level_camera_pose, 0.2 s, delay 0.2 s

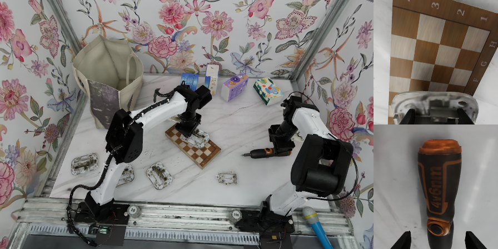R 369 783 414, 0 100 1, 7 1 -100, 56. L 12 774 477, 3 100 6, 53 -6 85, 42. Camera 859, 0 83 55, 100 0 0
R592696353500600501507501400056 L503694369503600506553494585042

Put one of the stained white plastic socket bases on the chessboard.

L502703368500600500546500589000
